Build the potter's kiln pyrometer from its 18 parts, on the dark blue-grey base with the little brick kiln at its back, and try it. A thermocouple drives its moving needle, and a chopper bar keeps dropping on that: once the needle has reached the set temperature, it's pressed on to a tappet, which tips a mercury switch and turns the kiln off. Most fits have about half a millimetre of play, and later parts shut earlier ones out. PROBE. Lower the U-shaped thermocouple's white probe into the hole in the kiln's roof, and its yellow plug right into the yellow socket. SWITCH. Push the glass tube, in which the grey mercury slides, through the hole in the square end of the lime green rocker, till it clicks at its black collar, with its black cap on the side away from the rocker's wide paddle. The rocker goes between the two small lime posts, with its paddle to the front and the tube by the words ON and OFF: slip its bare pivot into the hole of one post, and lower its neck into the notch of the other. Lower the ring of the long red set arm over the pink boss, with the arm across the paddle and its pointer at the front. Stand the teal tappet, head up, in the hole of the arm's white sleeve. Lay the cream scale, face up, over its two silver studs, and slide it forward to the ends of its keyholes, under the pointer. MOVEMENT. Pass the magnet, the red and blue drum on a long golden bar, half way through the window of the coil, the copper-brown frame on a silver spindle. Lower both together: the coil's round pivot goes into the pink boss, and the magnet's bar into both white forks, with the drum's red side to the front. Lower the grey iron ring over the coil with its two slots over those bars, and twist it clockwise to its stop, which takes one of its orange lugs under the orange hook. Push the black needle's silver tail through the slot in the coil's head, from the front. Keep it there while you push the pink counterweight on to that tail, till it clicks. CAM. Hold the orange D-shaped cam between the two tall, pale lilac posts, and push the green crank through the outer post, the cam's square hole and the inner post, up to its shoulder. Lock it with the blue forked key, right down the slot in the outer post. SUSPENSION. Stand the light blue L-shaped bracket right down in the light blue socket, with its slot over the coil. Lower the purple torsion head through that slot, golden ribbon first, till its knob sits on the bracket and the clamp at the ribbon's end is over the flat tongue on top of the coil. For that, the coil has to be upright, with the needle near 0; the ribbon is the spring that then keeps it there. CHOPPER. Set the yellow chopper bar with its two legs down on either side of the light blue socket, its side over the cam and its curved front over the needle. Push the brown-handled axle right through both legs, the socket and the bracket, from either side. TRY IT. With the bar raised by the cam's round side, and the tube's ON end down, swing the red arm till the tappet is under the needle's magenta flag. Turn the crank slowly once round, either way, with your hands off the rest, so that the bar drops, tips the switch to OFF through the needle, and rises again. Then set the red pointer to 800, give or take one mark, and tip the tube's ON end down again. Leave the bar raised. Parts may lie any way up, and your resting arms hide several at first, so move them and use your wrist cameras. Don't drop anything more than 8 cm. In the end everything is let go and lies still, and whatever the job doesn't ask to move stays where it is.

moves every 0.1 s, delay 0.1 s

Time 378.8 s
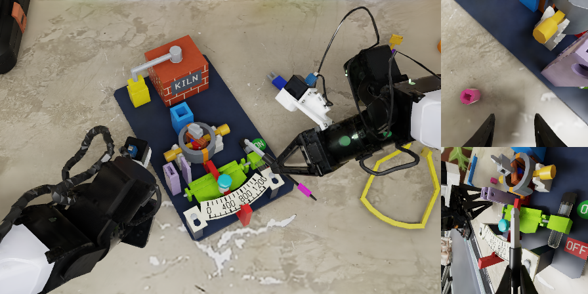C563 R525655321423563492551569552011 L468670312513582555597503474043

L476497495514471500500
L475496495516472500500
L476494496518473498500
L476492497519474498500
L478491498520477496500
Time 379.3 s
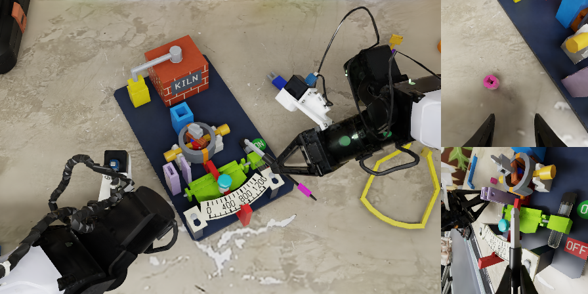C563 R525655321423563492551569552011 L465669311497574568600503500043

L481490499520479496500
L482496500515484498500
L483501502510489500500
L484505503506493502500
L485507503504496503500
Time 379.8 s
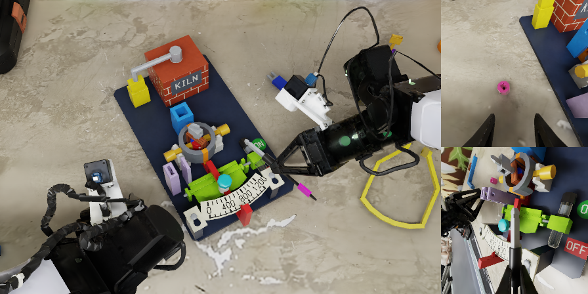C563 R525655321423563492551569552011 L462666312487560579598495520043

L486507503502496504500
L486505501502497504500
L488504498501498505500
L488503497501498505500
L487504496500498506500
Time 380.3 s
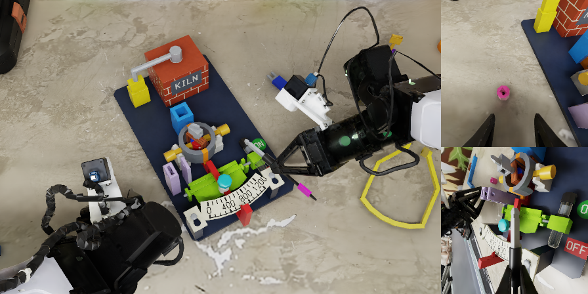C563 R525655321423563492551569552011 L462668314486558580597492522043

L487505496500498506500
L488505496500499505500
L491503497499499504500
L496501498
hold
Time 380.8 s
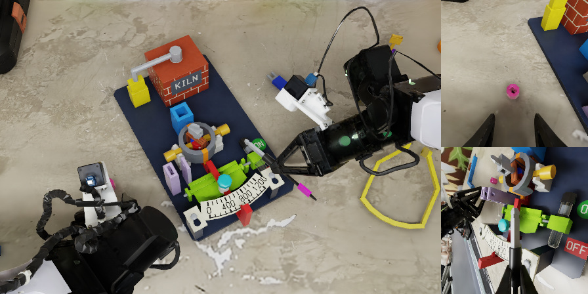C563 R525655321423563492551569552011 L459669313483557580597497524043

hold
L502499500
L502498501
L502498501
L503498501
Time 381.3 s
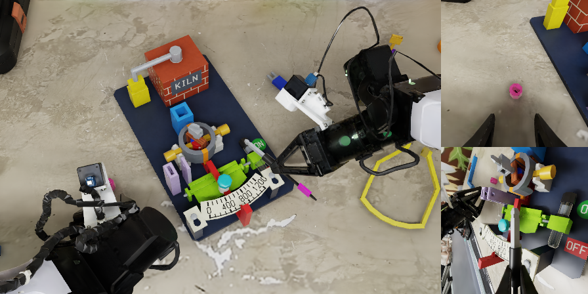C563 R525655321423563492551569552011 L458669312481557580597498524043

L503498501
L503498501
L502498501
L502499501
hold
L505503509501503497500
L508507518502505495500
